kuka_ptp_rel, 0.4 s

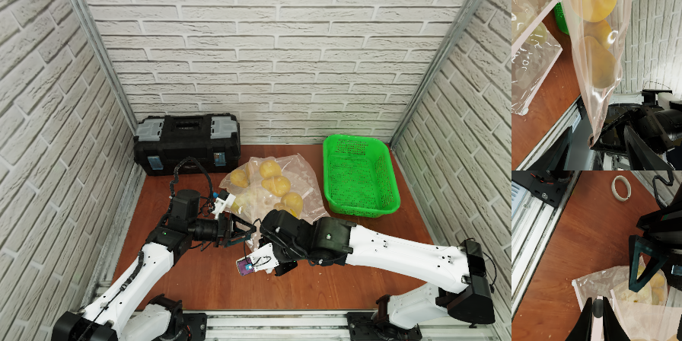R joints 70 84 75 -48 1 -49, 137 48 208, 21 51 -83, 84 35 42, 11. L joints -18 59 36 -13 65 -48, 192 82 224, 5 -97 -25, -14 -25 96, 59. Camera -127 67 883, 63 -1 -78, -1 -100 0

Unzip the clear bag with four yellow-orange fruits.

R: PTP_REL {A1 0.00, A2 0.00, A3 0.00, A4 -0.17, A5 0.00, A6 0.00}
R: GRIP(0.0)
L: PTP_REL {A1 -3.61, A2 1.81, A3 -0.33, A4 4.71, A5 -3.38, A6 -2.91}
L: GRIP(59.0)
